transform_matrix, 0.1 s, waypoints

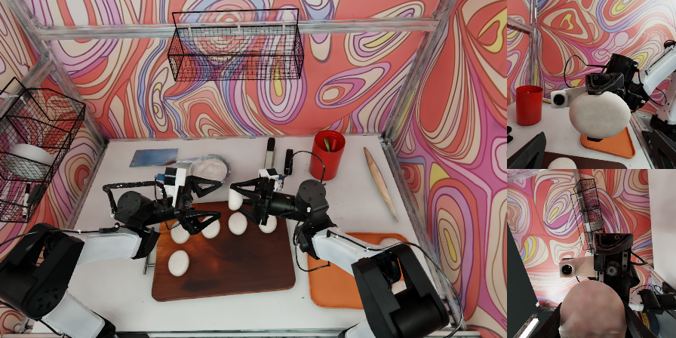R 295 -17 266, 17 98 9, -20 13 -97, 53. L 288 29 258, 15 -97 18, -98 -11 18, 98. Camera -100 -99 854, 63 5 -78, 4 -100 -4
right matrix: 0.966 -0.198 0.167 0.295 -0.144 0.125 0.982 -0.017 -0.215 -0.972 0.092 0.266; gripper: 0.053
left matrix: 0.156 -0.977 0.148 0.288 0.205 -0.115 -0.972 0.029 0.966 0.182 0.182 0.258; gripper: 0.098

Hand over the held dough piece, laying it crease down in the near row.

right matrix: 0.963 -0.198 0.183 0.296 -0.161 0.122 0.979 -0.019 -0.216 -0.973 0.086 0.267; gripper: 0.012
left matrix: 0.157 -0.975 0.155 0.288 0.199 -0.123 -0.972 0.030 0.967 0.183 0.175 0.258
